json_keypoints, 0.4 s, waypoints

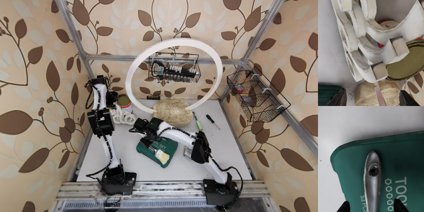R 201 154 107, 10 14 -99, 83 -56 0, 51. L 430 411 199, 26 -21 -94, 97 3 26, 62. Camera -176 90 909, 66 1 -75, 7 -100 4
{"right": {"points": [189.5, 137.6, 225.1, 171.5, 174.4, 106.9, 230.3, 134.4, 106.8]}, "left": {"points": [398.5, 435.9, 312.3, 469.2, 412.4, 209.7, 389.9, 409.8, 188.5]}}

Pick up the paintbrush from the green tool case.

{"right": {"points": [188.9, 136.3, 186.2, 170.9, 173.1, 67.8, 230.3, 132.6, 68.0]}, "left": {"points": [401.8, 430.3, 272.3, 475.3, 406.9, 171.4, 395.3, 404.2, 148.1]}}
